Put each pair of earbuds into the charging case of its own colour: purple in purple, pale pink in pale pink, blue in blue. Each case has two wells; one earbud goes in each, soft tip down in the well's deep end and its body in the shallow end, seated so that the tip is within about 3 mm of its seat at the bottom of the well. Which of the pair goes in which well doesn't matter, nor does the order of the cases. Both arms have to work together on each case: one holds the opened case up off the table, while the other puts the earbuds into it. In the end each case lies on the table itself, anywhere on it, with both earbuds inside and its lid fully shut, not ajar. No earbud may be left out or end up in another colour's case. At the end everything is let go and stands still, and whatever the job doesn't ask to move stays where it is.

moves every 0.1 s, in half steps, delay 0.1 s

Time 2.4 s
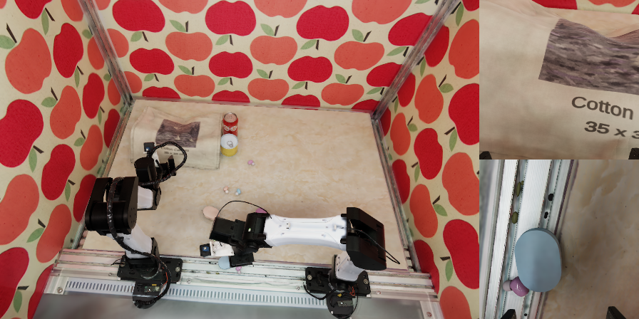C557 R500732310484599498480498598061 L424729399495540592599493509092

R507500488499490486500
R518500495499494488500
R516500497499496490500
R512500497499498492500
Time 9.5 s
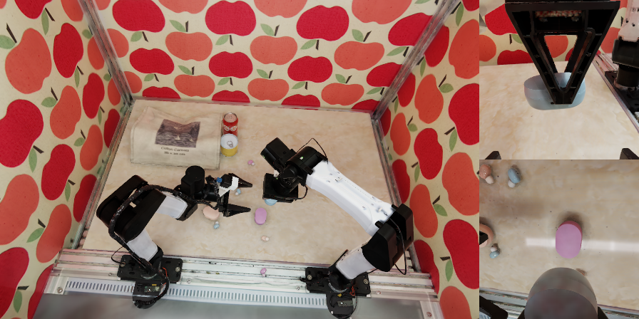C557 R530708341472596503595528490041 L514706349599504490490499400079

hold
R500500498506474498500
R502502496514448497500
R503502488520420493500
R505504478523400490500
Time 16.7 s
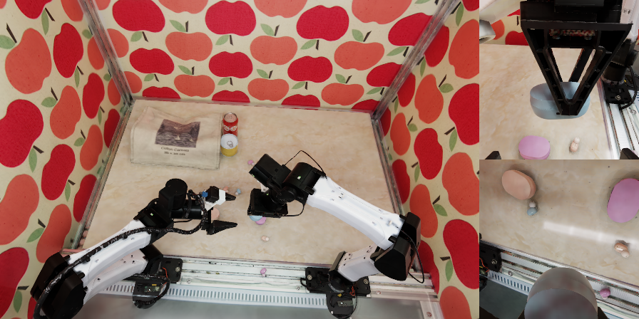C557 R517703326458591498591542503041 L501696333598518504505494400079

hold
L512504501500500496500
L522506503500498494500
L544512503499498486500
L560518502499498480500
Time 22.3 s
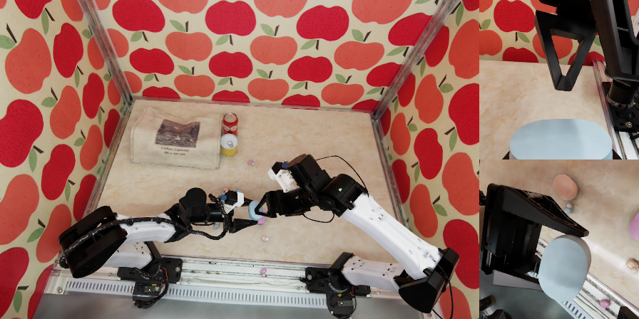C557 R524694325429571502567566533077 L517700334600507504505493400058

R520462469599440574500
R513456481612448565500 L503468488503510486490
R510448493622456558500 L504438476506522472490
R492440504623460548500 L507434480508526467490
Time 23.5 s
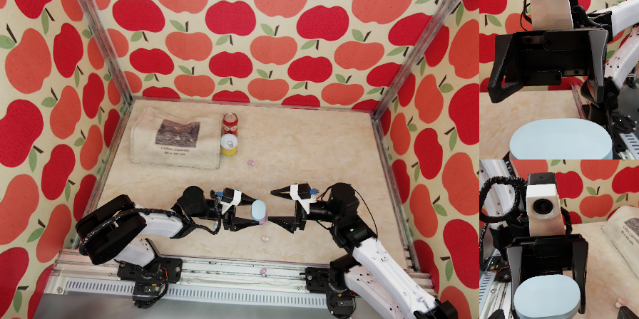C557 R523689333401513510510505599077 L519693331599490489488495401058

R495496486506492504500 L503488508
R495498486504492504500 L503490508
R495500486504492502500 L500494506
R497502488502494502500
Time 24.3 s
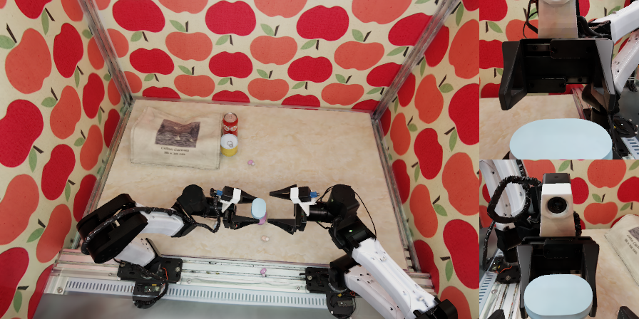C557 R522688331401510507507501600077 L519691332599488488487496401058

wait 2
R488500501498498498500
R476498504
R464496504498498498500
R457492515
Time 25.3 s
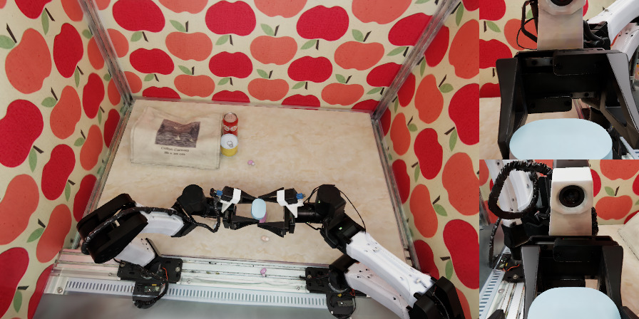C557 R514692329401513501501504600077 L519691331598488487487496401058

R497476514504506504500
R497480514502506502500
R497482512502506502500
R497482512
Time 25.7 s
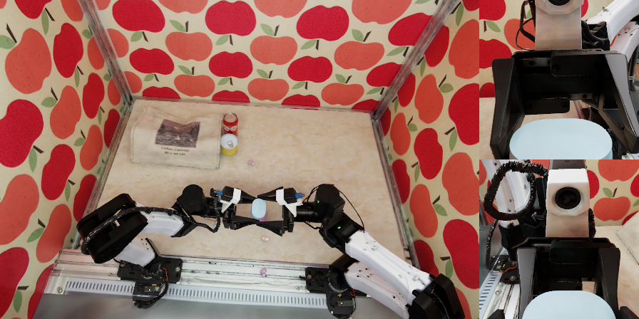C557 R514691330401513502502503600077 L519691331598488487487496401058

R497484510
R498488506
R500494504
hold
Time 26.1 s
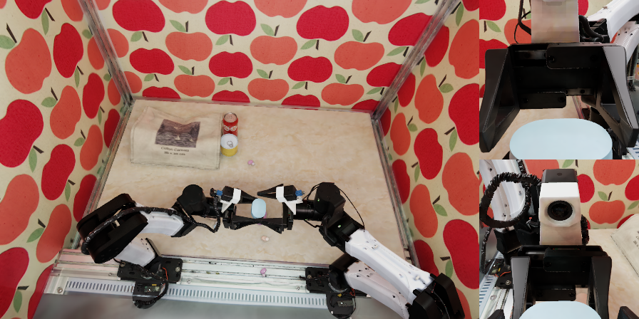C557 R514689332401512504504502600077 L519691331598488487487496401058

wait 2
R500502500
R500504500
R500504500500500500495
R500504500500500500495
R500504500500500500495
R500504500500500500495
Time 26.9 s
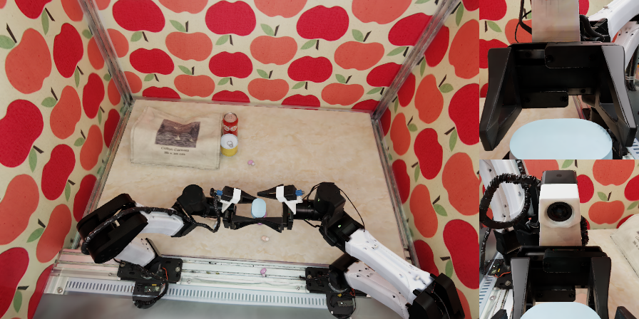C557 R514689332401512504505502600072 L519691332599488488487496401058

R500504500
R500504500
R500504500
hold
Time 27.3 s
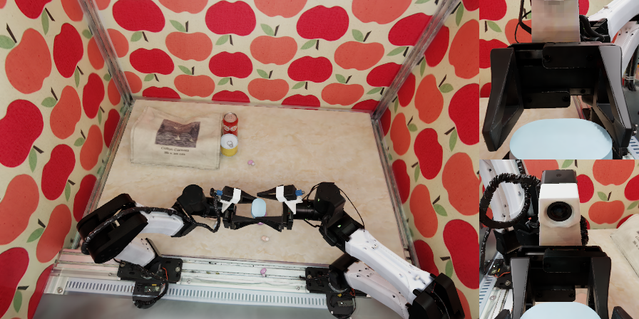C557 R513689332401512504505502600068 L519691332599488488487496401058

R500504498
R500504498498500500495
R500506498498500500495
R500506498498498500495
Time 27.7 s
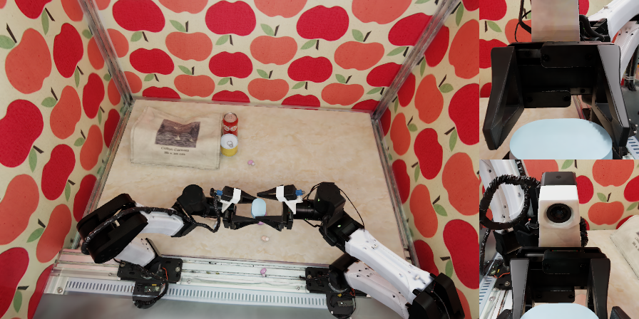C557 R513689332401511504505502600065 L519691332599488488487496401058

R502506498498500498495
R500506498500498498495
R502504498500500498495
R502504498500500498495
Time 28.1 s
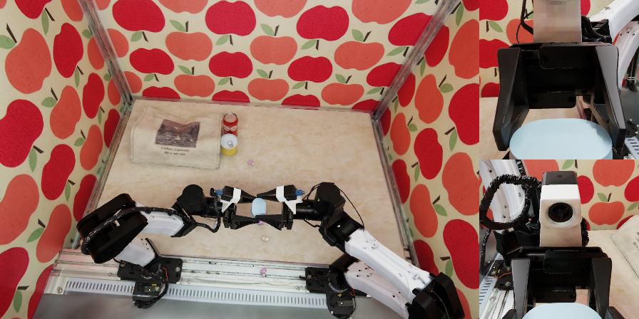C557 R513689332401511504504502600059 L519691332599488488488496401058

R502504498500500498495
R502504500498500498495
R500504498497500486509
R500504496496500474500
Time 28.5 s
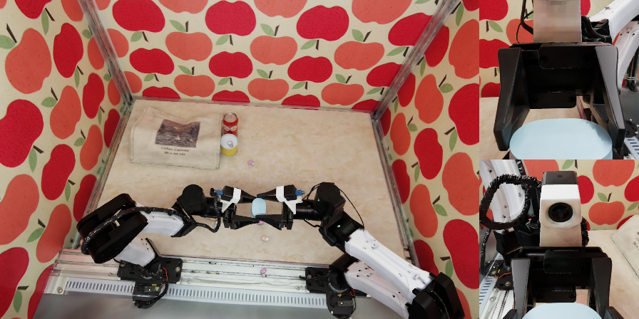C557 R513689332401512504505502600059 L519691332599489488488496401058

R496502496495500458500
R496500498495500448500
R494502498494498438500
R496502498494498430500
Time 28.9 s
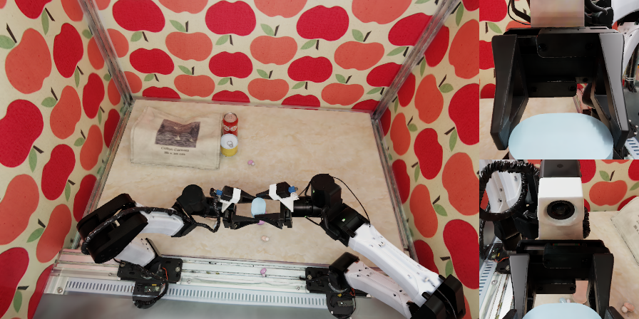C557 R513688332405530504505503600059 L519690332598488488487496401058

R496504496493498426500 L502506498
R496504494493500426500 L502508498
R496510494491500428500 L502506496
R496508494492498434500 L502506496
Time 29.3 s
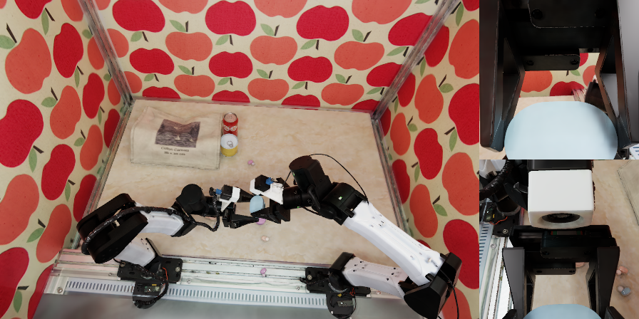C557 R513688332422563503507505600059 L518690332598487488488496401058

R494508494492498442500 L502506498
R492506495493498452500 L502504498
R486504495496498466500 L502502498
R480504495496498476500
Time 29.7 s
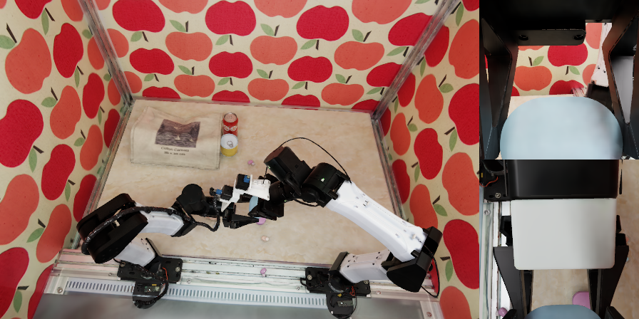C557 R512688332445583500509505599059 L518691332599488488488496401058

R476502498497498488500
R470500498
R468498500
R464496500 L500496500
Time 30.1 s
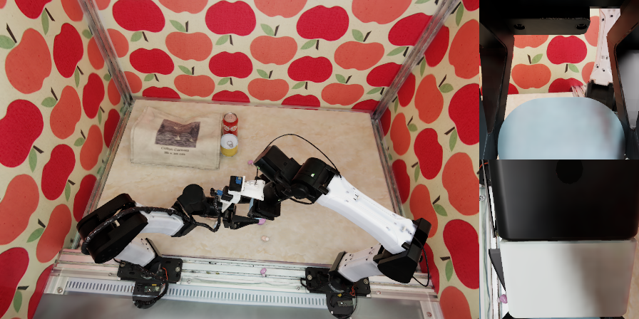C557 R513689332454589500509505599059 L519692332599489488487496401058

R466494500498498506514 L500494502
R466494500496498506511 L498494502
R472492502497498508506 L498496502
R478488505499500508500
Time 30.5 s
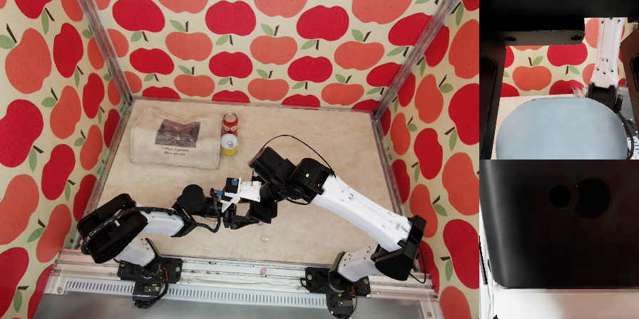C557 R511690331455589499508505599070 L519691332599488488488497401058

R480484503499500510500 L498504500
R482484503499500508500 L498504500
R494472502501500508500 L500504500
R508462501 L500504500
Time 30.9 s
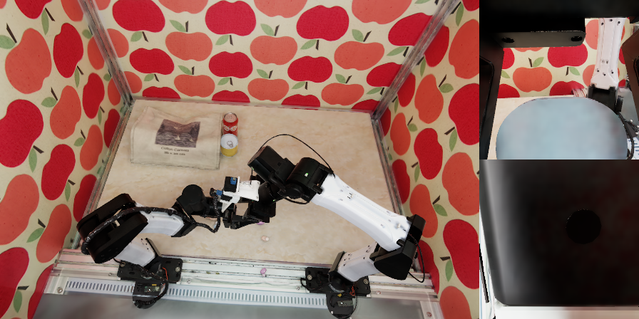C557 R509689332453588499508506599070 L519690332599488488488497401058

R522456497 L500504500
R534454494 L500504500
R532472494 L500504500
R526488492496498494500 L500504498
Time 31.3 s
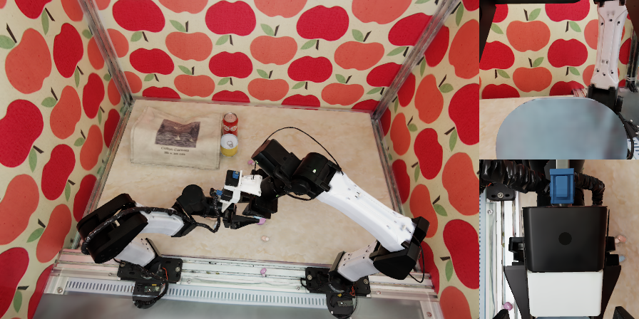C557 R509681332449586500509505600070 L519690332599488488488497401058

R519504491496496492500 L500504500
R518506493498496494500 L500504498
R514506497
R512504499
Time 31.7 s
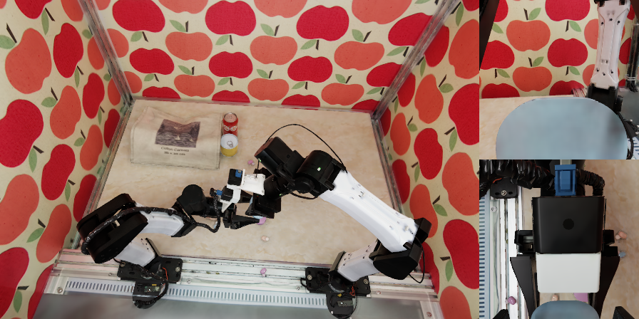C557 R511680331450586499508506599070 L519691332599488488488496401058

R510504497
R506502498
R504502498
hold
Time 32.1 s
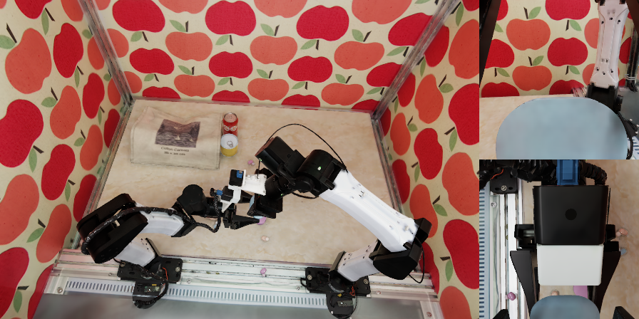C557 R512681331451587498507506600070 L519691332599488488488496401058

hold
hold
R522500499501502512500
R542502497500502524500
R558506494502500536460
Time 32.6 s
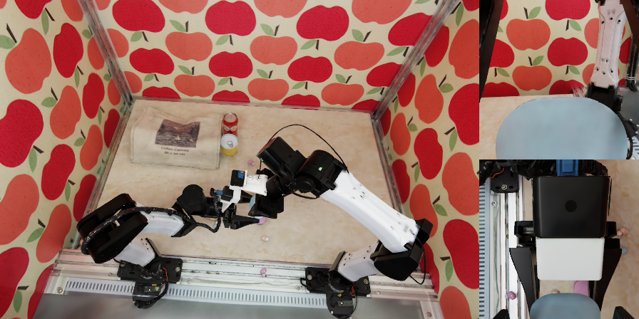C557 R514682331450587497508508599070 L519691332599488488488496401058

R554504495509496548460
R516510497510494537474
R482516501510492525495
R448504507507490516500
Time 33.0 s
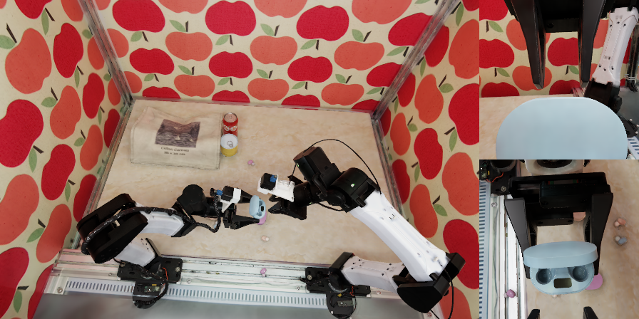C557 R525686330437578501511508599028 L519691332599488488488496401058

R442500510505492510500
R444492510503496508500
R453486511502500506500
R473468510502504506500
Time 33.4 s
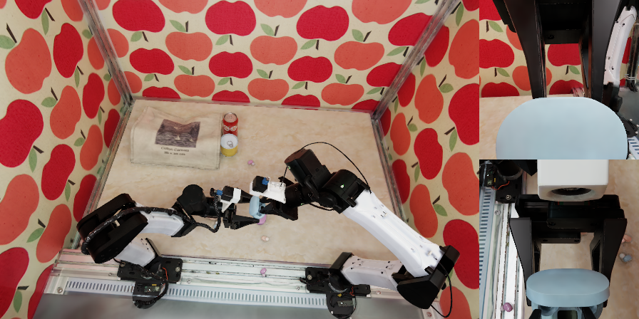C557 R519687330435576498505507600027 L519691332599488488488496401058

R493454510504504506500
R499462510504504504500
R500480504
R500496502
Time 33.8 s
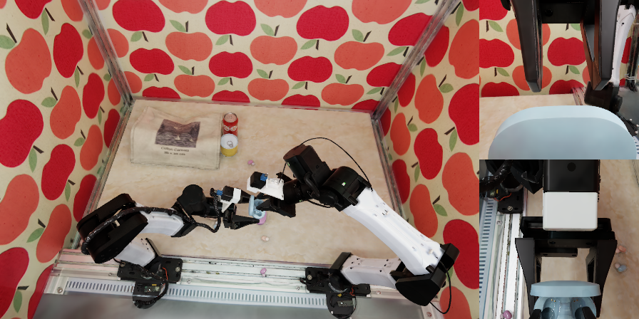C557 R516682331432574499505505600027 L519691332599488488488496401058

hold
R498498506
R496496506
R496498506
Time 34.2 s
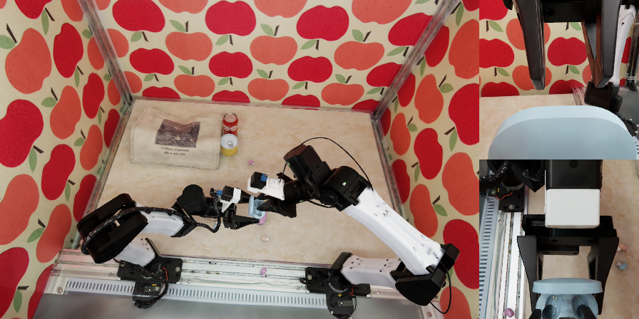C557 R517682330433574499505506600027 L519691332599488488488496401058

R498498506
R500500504
R500498504
hold
hold
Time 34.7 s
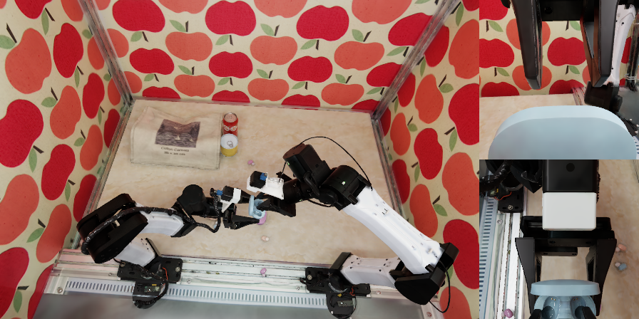C557 R517682331433574499505506600027 L519691332599488488488496401058

hold
hold
R517516509498522494523 L492504499489508509490
R533530516495542488523 L486508497479514517490
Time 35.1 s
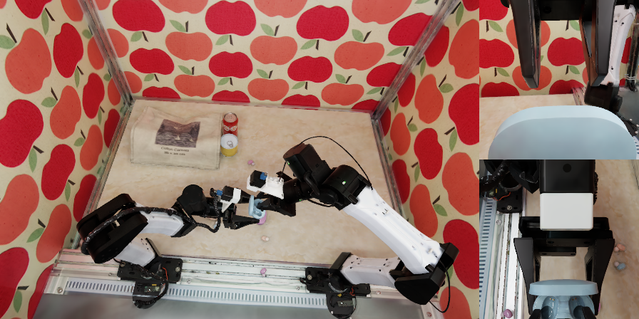C557 R517682331433575500507506600032 L519691332599489488487496401058

R562558502493562484513 L469462510479514513490
R585580485495574484500 L456418529484512507490
R584586473500576494500 L447372545492506501490
R575580475506578506500 L443360552494504500490
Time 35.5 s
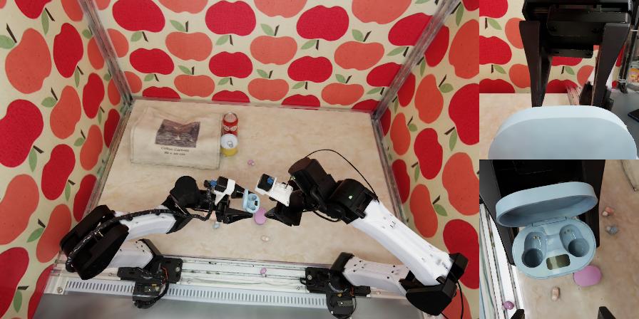C557 R527691329442580515534507594049 L513682335598490486485491402058

R522572495511570517500 L450370557494494502490
R475566510512564523500 L458382565494484504490
R418564529512558525500 L498416536492484504490
R384568541510554525500 L532442506492486504490
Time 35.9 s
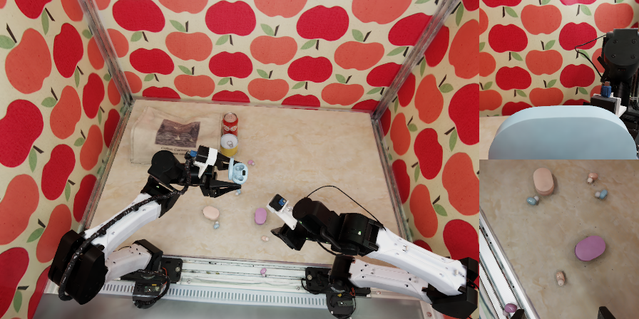C557 R532704322446578531557506582049 L504658345599486492491497400058

R369570546512552527500 L568474462492498504490
R365568547514550531500 L584486435496504506490
R366564543516546533500 L571488443500504504490
R366558541518544535500 L552484461502500502490
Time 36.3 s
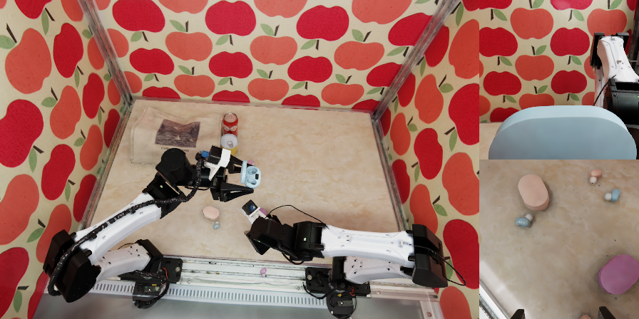C557 R511723326454577545574505567049 L516653332598488484483494402058

R378562536518538529500 L530486492504494502490
R380558530518532527500 L517488511502490502490
R405536524516524525500 L511490515502492500490
R429522517513516519500 L511492513502494500490
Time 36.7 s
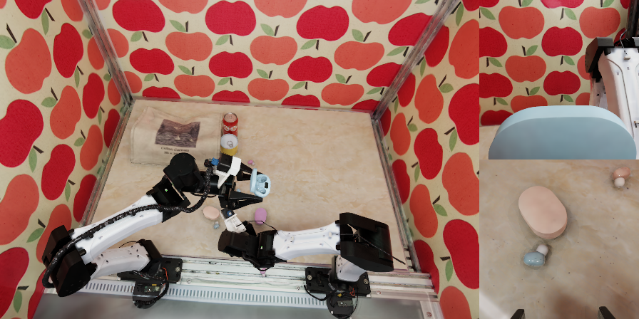C557 R496738330459573554582505556049 L518652331598488486485495401058

R461500511511510515500 L509492509
R476490508509506511500 L509492509
R490488503508504507500 L506492506
R494492500506504506500 L504494504
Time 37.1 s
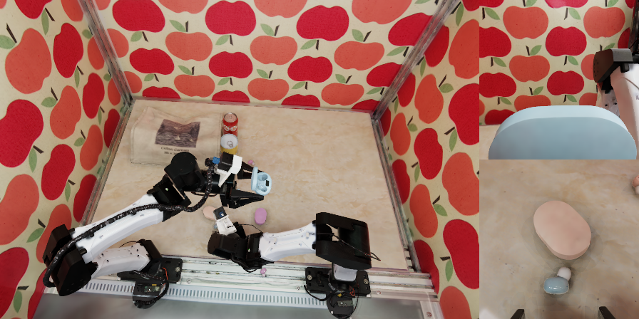C557 R490741331457569558585509553049 L518652332599489487487495401058

R496494500506502504500 L502496500
R498494500506502502500
R498496500
R500500500
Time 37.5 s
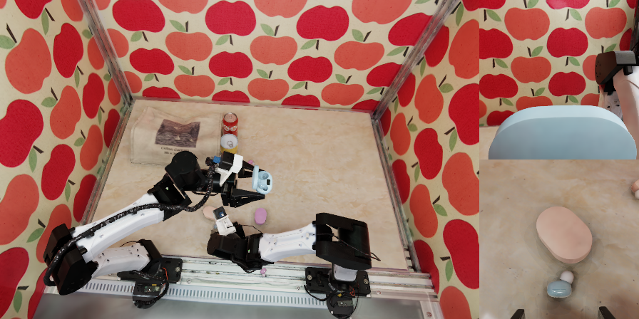C557 R489740331456567559585509552049 L519651332599488488487496401058

hold
hold
hold
hold
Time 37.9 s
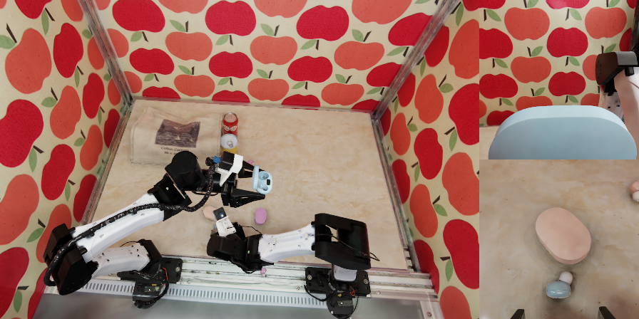C557 R489740332457567561585508552049 L519651332599488488487496401058

R498504502500496498500
R494510504500492498500
R491518511500490494500
R489528515499488492500
R487536517497490490500
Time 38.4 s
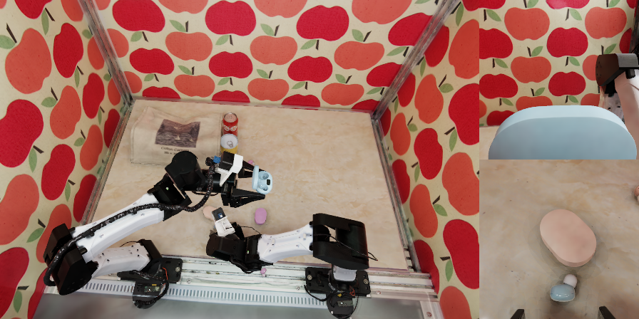C557 R488741332456566560584508553049 L519651332599488488487496401058

R485534521497494492500
R485524515498496494500
R487516511498496496500
R492510506
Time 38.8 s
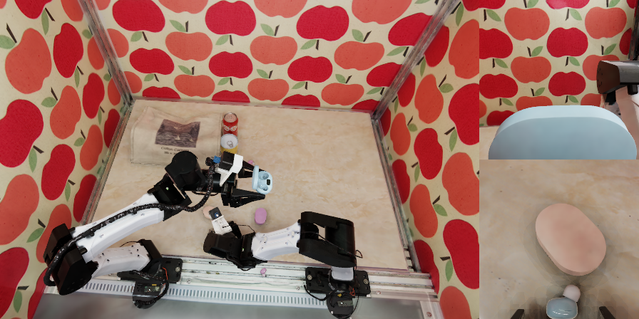C557 R487746334458568560584504554049 L519651332599488488487496401058

R496506506
R500506504
R500504504
R500506504
R500506504496496496500
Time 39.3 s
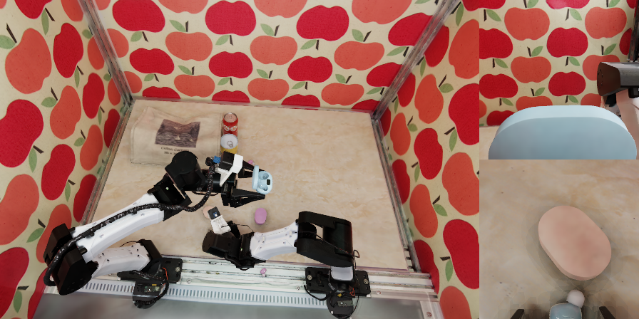C557 R486746335458568560584504554049 L519651332599488488487496401058

R500504502
hold
R502504498
R504504498
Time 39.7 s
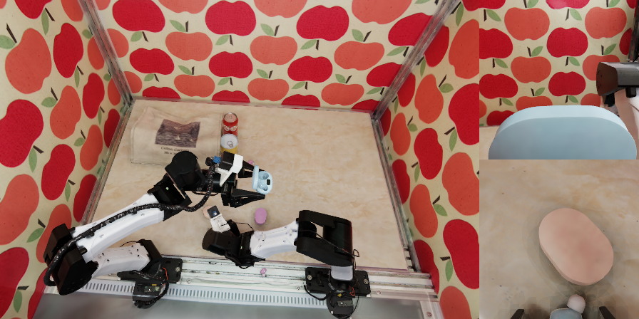C557 R485746335457569559583505555049 L519651332599488488487496401058

R504504500
R504502500
hold
hold
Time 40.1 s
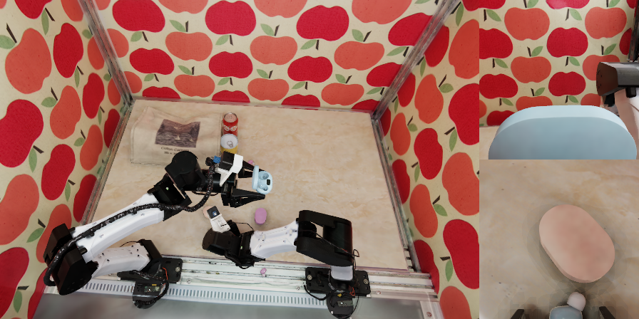C557 R486747335458570558583504556049 L519651332599488488487496401058

hold
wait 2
R500498504
R501496510
R501496508500502502467
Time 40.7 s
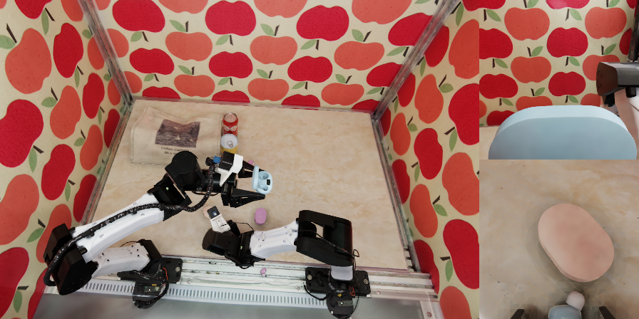C557 R486747335458570558583504556049 L519651332599488488487496401058

R500496506500500502467
R498498500500500502482
hold
hold
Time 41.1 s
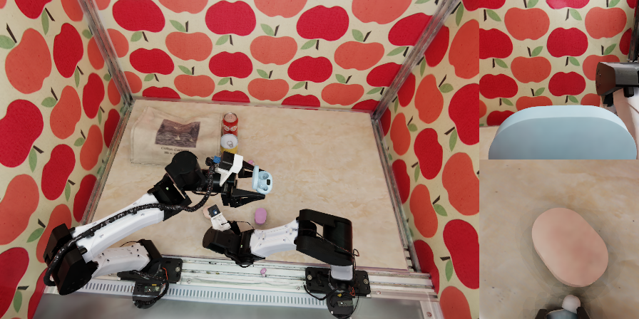C557 R486747336459570558584504555020 L519651332599488488487496401058

hold
R511502489490500497500
R525504476481502491500
R541480453458508499500
R558458430436514506500
R582422409413528518500
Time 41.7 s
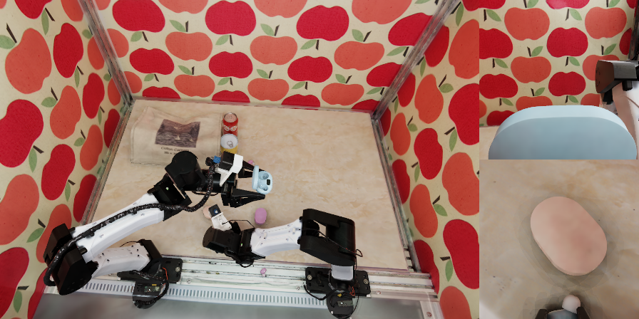C557 R488746333460576552584508553020 L519651332599488488487496401058

R598396398397540527500
R611388389383548525500
R619392378375552522500
R590436402404536508500
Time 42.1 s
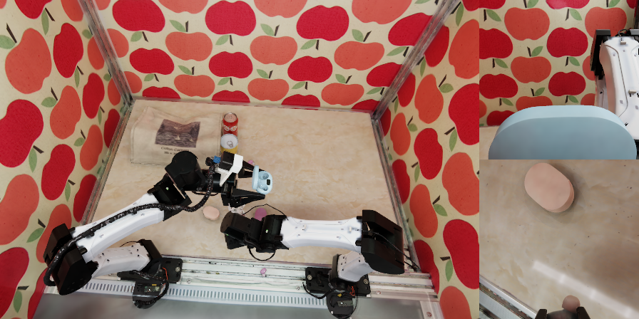C557 R499727320452585523587542527020 L519651332599488488487496401058

R557476426436520498500
R529504452463508492500
R516506471480506495500
R511502483488504497500
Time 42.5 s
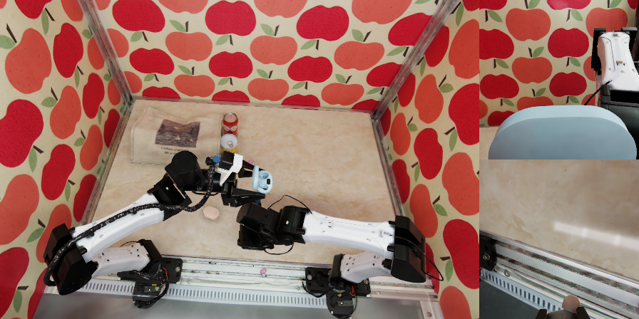C557 R507721309451587501587549503020 L519651332599488488488496401058

R507500490492502499500
R506498494
R504498498
hold
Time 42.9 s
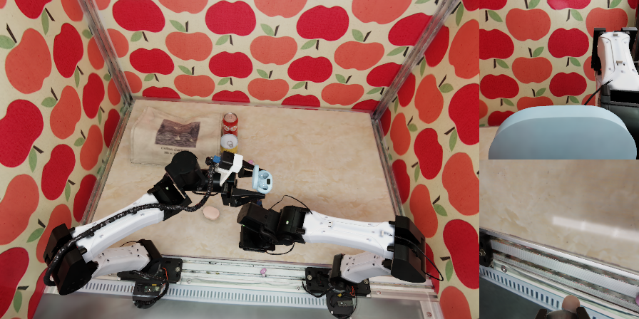C557 R508721307452588498588548500020 L519651332599488488488496401058

R500496502
R500496502
R500496502
R500496502
R500496502
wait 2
